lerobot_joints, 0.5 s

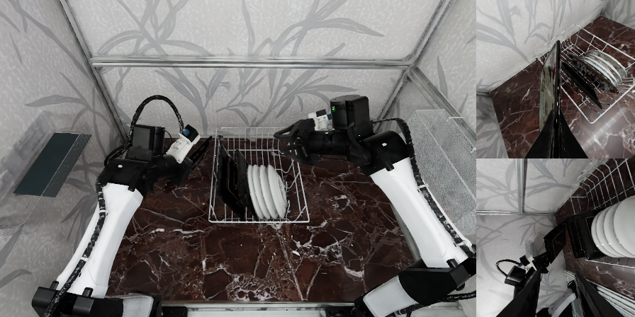R joints 26 90 110 -53 -26 69, 345 -57 397, 48 73 -49, -20 -45 -87, 48. L joints -10 76 84 -52 14 24, 349 202 306, 65 -37 -67, -60 -79 -14, 7. Camera -117 65 882, 64 -1 -77, 0 -100 1
{"right_j1.pos": 25.7, "right_j2.pos": 90.1, "right_j3.pos": 109.5, "right_j4.pos": -52.7, "right_j5.pos": -26.1, "right_j6.pos": 69.0, "right_grip.pos": 50, "left_j1.pos": -9.9, "left_j2.pos": 76.0, "left_j3.pos": 84.4, "left_j4.pos": -52.0, "left_j5.pos": 14.5, "left_j6.pos": 24.5, "left_grip.pos": 7}

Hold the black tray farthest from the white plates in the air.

{"right_j1.pos": 25.7, "right_j2.pos": 90.1, "right_j3.pos": 109.5, "right_j4.pos": -52.7, "right_j5.pos": -26.1, "right_j6.pos": 69.0, "right_grip.pos": 50, "left_j1.pos": -13.5, "left_j2.pos": 67.1, "left_j3.pos": 71.7, "left_j4.pos": -33.3, "left_j5.pos": 15.4, "left_j6.pos": 44.8, "left_grip.pos": 0}
